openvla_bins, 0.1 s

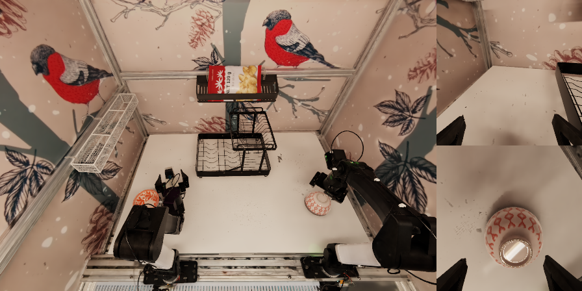R 466 204 808, 15 52 84, 74 50 -44, 79. L -219 135 845, -31 -65 69, 95 -21 23, 91. Camera 855, -2 -66 -75

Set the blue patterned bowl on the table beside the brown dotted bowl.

128 128 128 129 128 128 218 128 128 128 128 128 128 255
